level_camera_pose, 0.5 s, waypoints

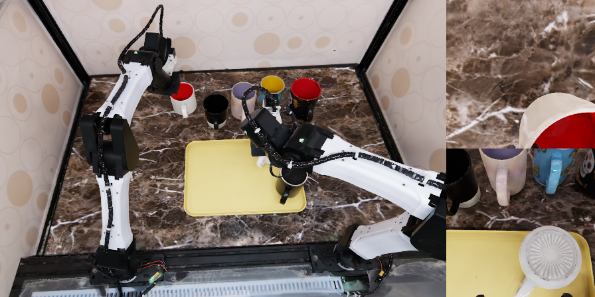R 106 630 410, -3 70 71, 100 0 5, 50. L -187 706 645, 11 90 43, 98 -2 -21, 8. Camera 837, -1 86 51, 100 2 0
R527658352497570571600500505050 L453677411511590543598498479008

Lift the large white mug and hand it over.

R526667347528588540585497447050 L456687409508590542598502478000
